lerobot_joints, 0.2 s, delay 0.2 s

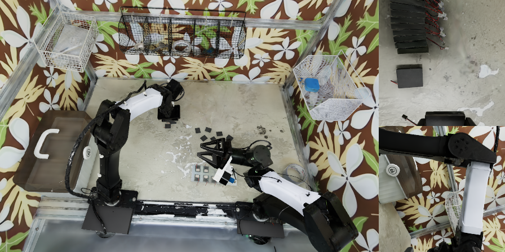R joints 34 57 13 62 -53 -61, 136 -42 274, 0 99 17, 26 -16 95, 43. L joints -28 114 88 -52 3 -34, 372 103 83, 15 -13 -98, 10 -98 15, 28. Camera -169 -16 926, 52 3 -85, 9 -100 2
{"right_j1.pos": 34.2, "right_j2.pos": 57.3, "right_j3.pos": 13.0, "right_j4.pos": 61.9, "right_j5.pos": -53.2, "right_j6.pos": -61.3, "right_grip.pos": 48, "left_j1.pos": -28.4, "left_j2.pos": 113.7, "left_j3.pos": 88.0, "left_j4.pos": -52.0, "left_j5.pos": 2.7, "left_j6.pos": -34.5, "left_grip.pos": 31}

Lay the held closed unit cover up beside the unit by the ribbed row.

{"right_j1.pos": 34.2, "right_j2.pos": 57.3, "right_j3.pos": 13.0, "right_j4.pos": 61.9, "right_j5.pos": -53.2, "right_j6.pos": -61.3, "right_grip.pos": 48, "left_j1.pos": -27.9, "left_j2.pos": 114.5, "left_j3.pos": 88.0, "left_j4.pos": -55.0, "left_j5.pos": 0.4, "left_j6.pos": -34.7, "left_grip.pos": 16}
